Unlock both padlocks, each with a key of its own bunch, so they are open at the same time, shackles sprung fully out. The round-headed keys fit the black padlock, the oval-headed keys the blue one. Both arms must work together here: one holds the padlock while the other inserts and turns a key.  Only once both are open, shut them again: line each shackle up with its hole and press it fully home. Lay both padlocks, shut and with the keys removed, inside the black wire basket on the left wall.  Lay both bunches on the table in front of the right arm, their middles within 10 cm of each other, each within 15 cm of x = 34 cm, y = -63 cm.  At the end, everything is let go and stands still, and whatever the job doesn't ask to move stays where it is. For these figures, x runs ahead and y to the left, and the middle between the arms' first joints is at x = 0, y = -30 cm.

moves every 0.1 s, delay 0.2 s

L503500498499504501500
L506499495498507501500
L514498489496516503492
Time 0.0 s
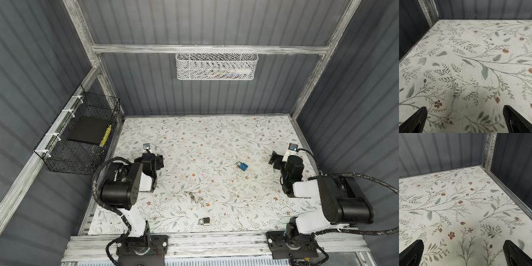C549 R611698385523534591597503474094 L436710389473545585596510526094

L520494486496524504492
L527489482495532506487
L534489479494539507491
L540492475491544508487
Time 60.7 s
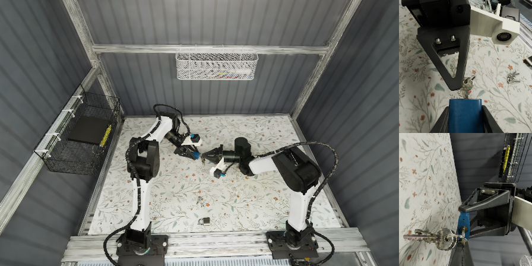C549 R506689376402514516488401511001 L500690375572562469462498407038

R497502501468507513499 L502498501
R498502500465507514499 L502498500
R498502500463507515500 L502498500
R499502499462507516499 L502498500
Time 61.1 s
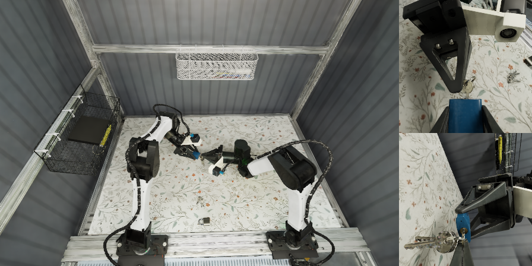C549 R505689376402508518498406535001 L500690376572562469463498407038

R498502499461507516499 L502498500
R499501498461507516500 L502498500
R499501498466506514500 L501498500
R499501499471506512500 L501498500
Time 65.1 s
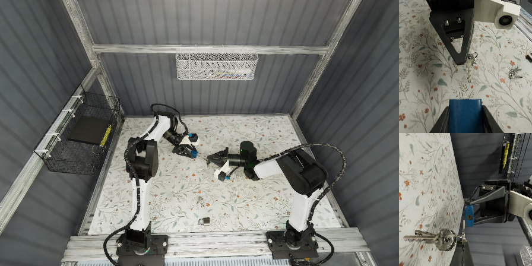C549 R512688373403514520488401513001 L497690377571564471463500407038

L499505500
L500503500
L501502500
hold
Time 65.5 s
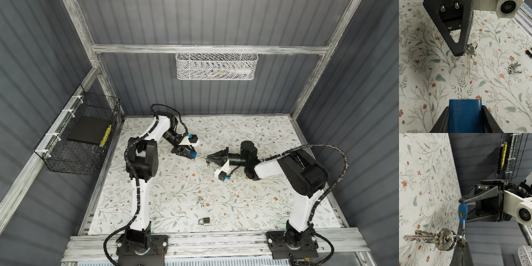C549 R512688373403514520489401513001 L496692377569566471462499407038

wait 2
R503501502499501499500 L500505499500498500500
R507502504498502498500 L499509499500496501500
R518505515492508496500 L500524495500490502500
R527509525486513493500 L502531495502485503500
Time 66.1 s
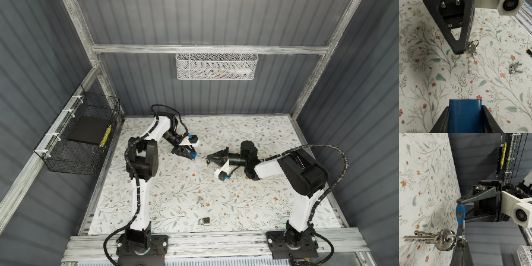C549 R513688373403513520489401512001 L496694377569566471463497407038

R538517540478520490500 L505538496506481504500
R545524550471526487500 L509539504510480504500
R553528556466531484500 L511536512512484503500
R559531554463534483500 L511532517512488501500
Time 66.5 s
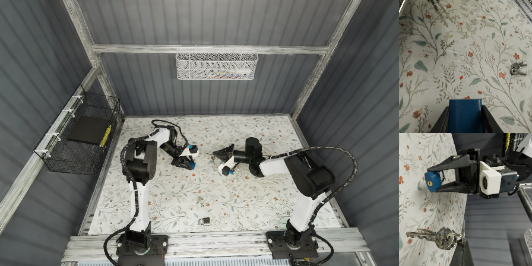C549 R525690385410526535486407532001 L495713369569569478481488403038

R567533543461535482500 L509520520512492500500
R573536533459536482500 L506513517510495499500
R580536518458536481499 L505506513508498499500
R584535508457536481499 L505504509506499499500
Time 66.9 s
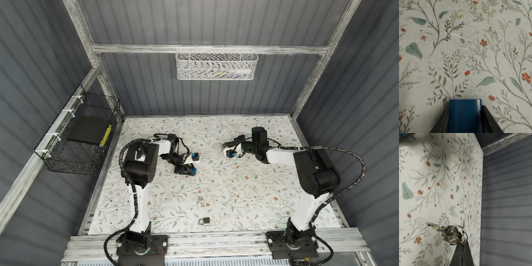C549 R542695400428548550489421561001 L496720371569571488489493401038

R586533492457535481500 L504503504504500500500
R587531481456534481500 L503503501
R586529466455533481500 L503503499
R584526457455531481500 L503503499
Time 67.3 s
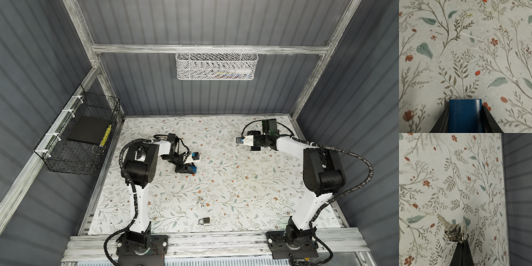C549 R571700406459577549509450586001 L497721373570571491491497400038

R580523445455530482500 L503503499
R577520437454528482500 L503502499
R567518432457524484500 L502501499
R559515431460521486500
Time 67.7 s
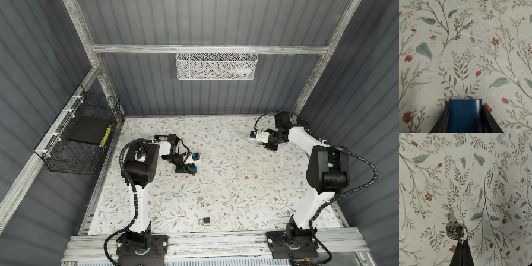C549 R593701398482593532529474592001 L497721373570571492490498400038

R543520435466515489500
R532524443471511491500
R518528454478506494500
R510534458482503496499
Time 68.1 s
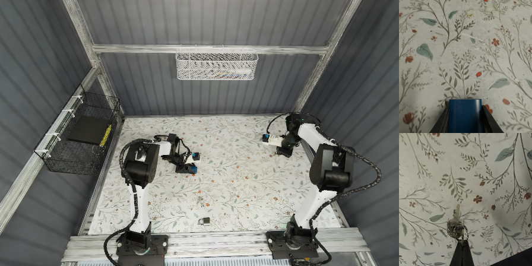C549 R609703386497599511546492589001 L497721374570571492490498400038

R505532463485501498500
R504525472489500498500
R504516481492500498500
R503512484493500499499
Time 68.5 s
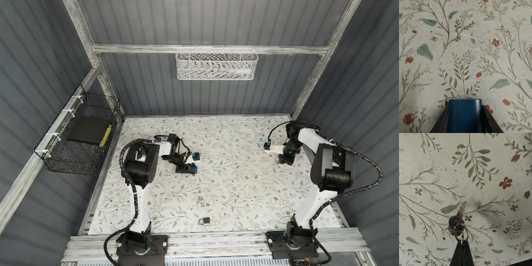C549 R610711377499600501548500588001 L497721374570571492490498400038

R503508485493499499500
R502506484493499499500
R502505484493499499500
R502505484492499499500
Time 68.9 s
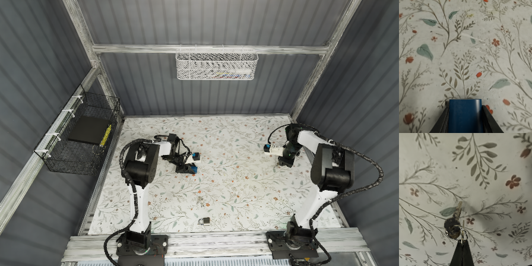C549 R611713377500600501549499587001 L497721374570571492490498400038

R502503484492499499500
R502503485492499499500
R501503485493499500500
R501503487494499500500
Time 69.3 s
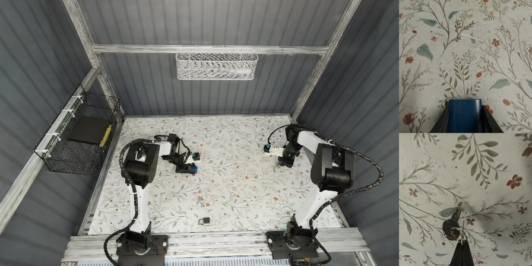C549 R611714376501600501549499587001 L497721374570571492490498400038

R500503490495499500500
R499503493496499500500
R499503495
R499502498
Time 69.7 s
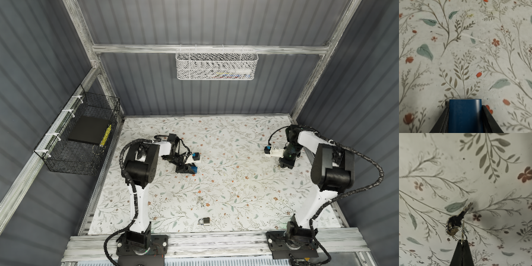C549 R611714374501600496549503587001 L497721374570571492490498400038

R499502500
R499502500
R499502501
R499502501
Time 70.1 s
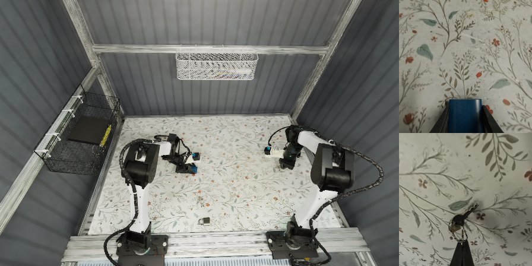C549 R611714373501600495549504587001 L497721374570571492490498400038

hold
hold
hold
R500500501501500500539 L500501499499500501536
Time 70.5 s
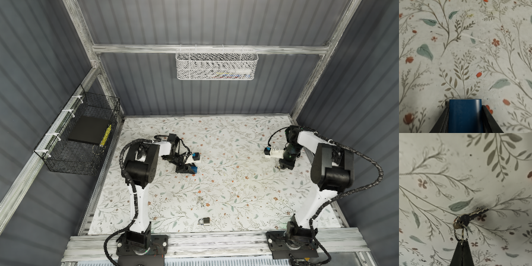C549 R611714373501600494549505587001 L497721374570571492490498400038

R500500501501500500539 L500501498499500501536
R500500501501500500526 L499501499500500501521
R500499502 L497501501
R500499502 L497501501
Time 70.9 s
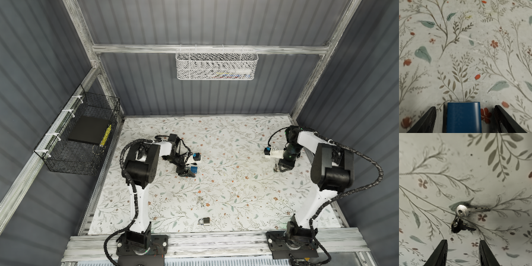C549 R611714373501600494549505587039 L498721373570571491489498401073

R500499502 L497501501
L497497500
L497493500
L497483500
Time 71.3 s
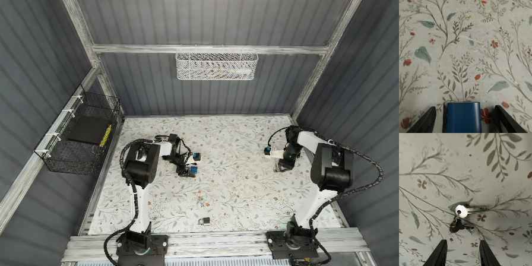C549 R611714373501600495549504587039 L498721373570571491489498401073

L497473500
R500497500 L498459500500499501500
R500494500 L500447501501498499500
R500487499 L502444497502492499496
R500480498 L503449489502486499500
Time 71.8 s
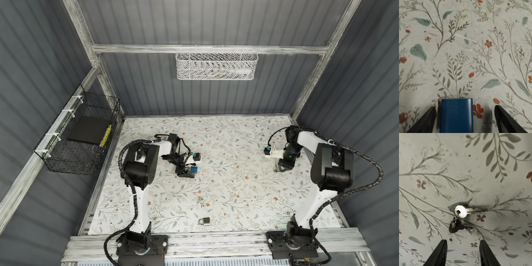C549 R611714373501600495549504587039 L497717371568573490490495401073

R500467495 L504463475500477501487
R500455494 L506476467499471502489
R500450492 L506483467499464502484
R500451488 L506484473501459502490
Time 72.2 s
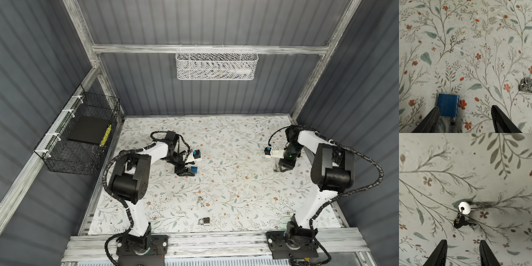C549 R611710372501600494548505587039 L497707361566575500507494400060

R500462487 L506484477503455502485
R500471487 L506484479504453502489
R501480491 L504485481503451501484
R501485494 L502486481503449501489
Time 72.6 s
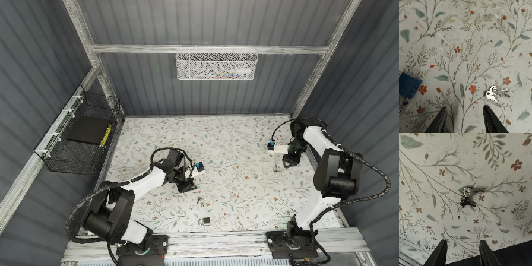C549 R611699369501600495548504588039 L499706342553582522544495411038

R502487497 L500490484503450501484
R502487499 L497495485502452501490
R502487500 L493505494502458500493
R502487501 L492512500502464500500
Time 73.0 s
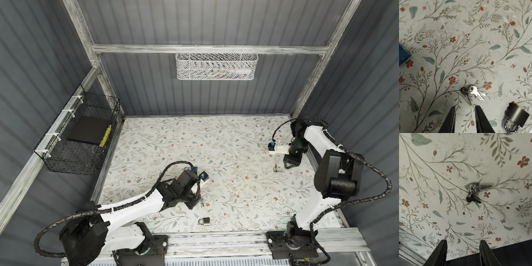C549 R611699368501600493548506588039 L503706331540584538570499429020

R501489501 L494517507502473499500
R501494500 L498517511503481498500
L504510513504488496500
L509504514505493494500
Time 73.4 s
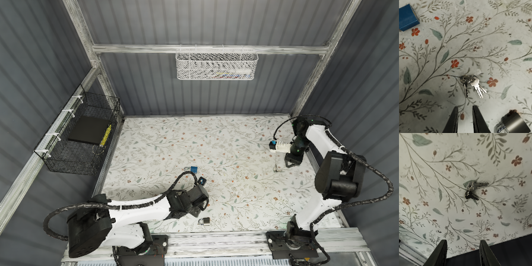C549 R611695369501600495548503588039 L499714329523586545587503450019

L512496513506496493500
L511492511505497494500
L510490510505498495500
L508491509504498496500
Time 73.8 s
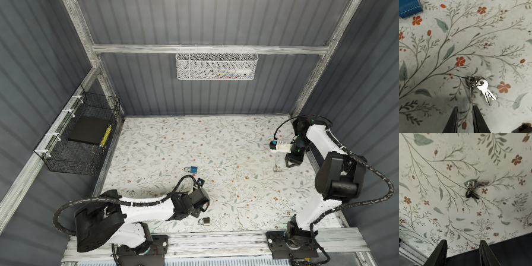C549 R611695368501600495548504587039 L499717330522586547589502454019

L508491509504498496500
L508491508504498496500
L507492507503499496500
L506493506502499497500
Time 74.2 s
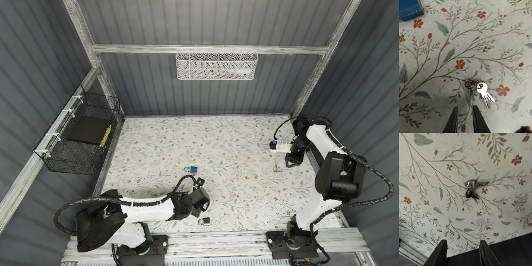C549 R611695368501600495548504587039 L500716331523584549589502455019

L505494504
L504495502
L503496502
L502497501
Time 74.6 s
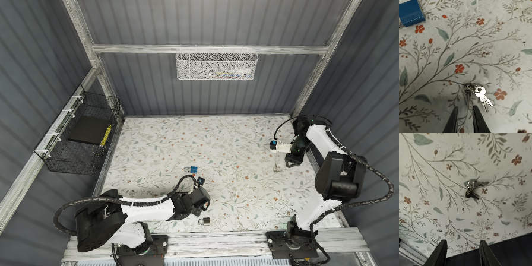C549 R611695368501600495548504587039 L501715332524583550590501456019

L501498501
hold
hold
hold
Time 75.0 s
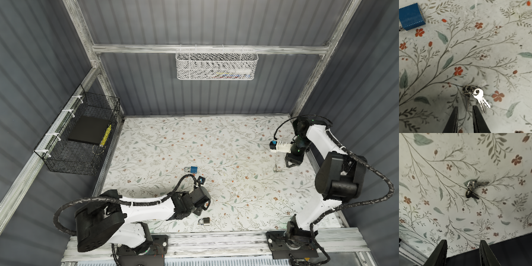C549 R611695368501600495548504587039 L501715332524583550590501456019

hold
L500503499
L500506498
L501511497500501500500
L501517496
L499520496
L496521495
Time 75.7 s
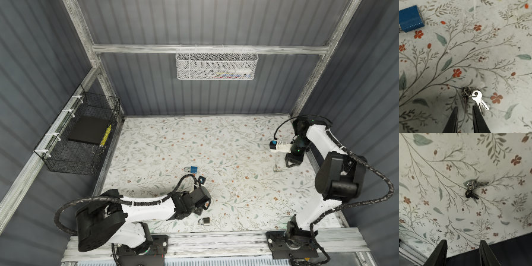C549 R612695368501600495548504587039 L503715333525582551590500456019

L496519495
L497517496
L496515496
L496513496
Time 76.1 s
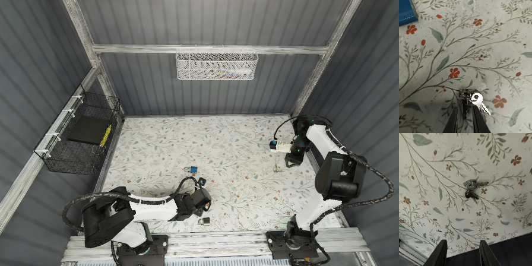C549 R612695368501600495548503587039 L503720333525583551590500456019

L495511496
L494510495
L493510495
L493510494499501503500
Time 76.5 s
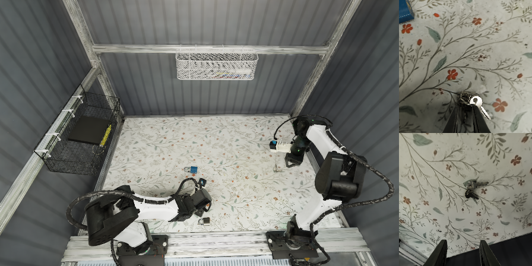C549 R612695368501600495548504587039 L504720333526582551590499456019

L493510495499501503500
L493509495499501503500
L496505497
L495505497
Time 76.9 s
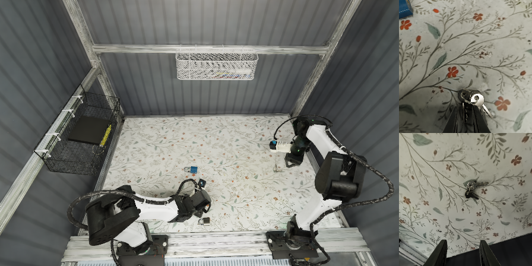C549 R612695368501600495548504587039 L503721332526582551590500456019

L495505497
L496505497
L496505496498501502481
L496505496498501502481
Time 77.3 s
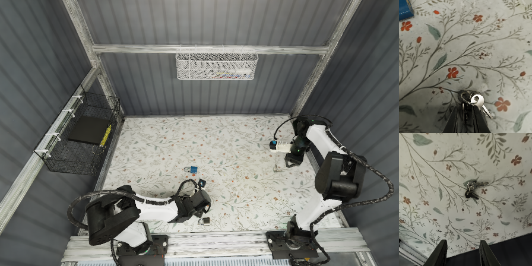C549 R612695368501600495548504587039 L503721333526582552590500456019

L497505496498501501494
L498505495497502501500
L498505495497502501500
L498505495497502502500
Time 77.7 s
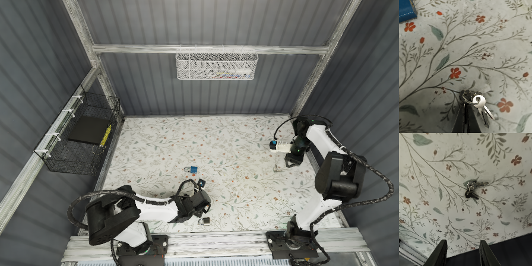C549 R612695368501600495548504587039 L502721333525581553590501456005

L498505495497502502496
L498505495497502502496
L498505495497502501496
L498505495497502501496
L498505495497502501496
L498505495497502502496
L498505494497502502496
L498505495497502502496
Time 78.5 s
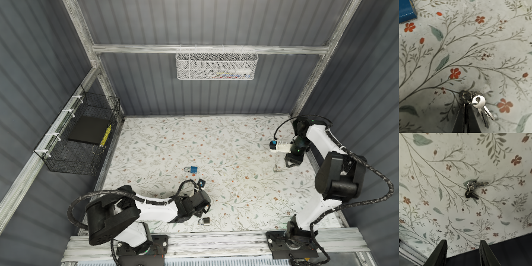C549 R611695369501600496548504587039 L502721333525581553590501456005

R494502505502503502500 L497500495497501502496
R489504510504507504500 L497495496497501502496
R476509522509515509500 L497483496497501502496
R466514532512523513500 L498472497498502502496
R449516543516530519495 L500458503500504500496
R438516553519536525495 L506445511503506497496
R429511555519539532494 L509442521504513496496
